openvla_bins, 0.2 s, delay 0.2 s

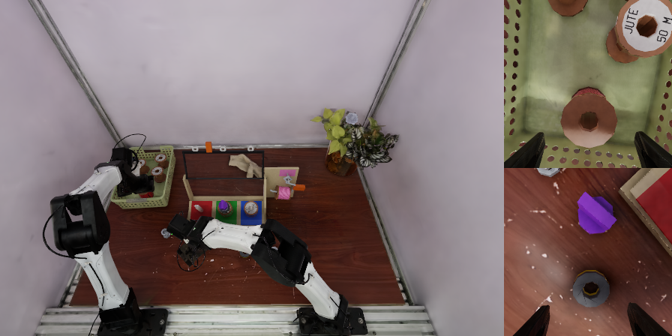R -196 289 878, -23 45 86, 67 -57 47, 74. L -451 89 998, -6 34 94, 98 -16 12, 85. Camera 900, -1 -63 -77

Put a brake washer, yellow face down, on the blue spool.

128 128 128 128 128 128 204 128 128 128 128 128 128 236
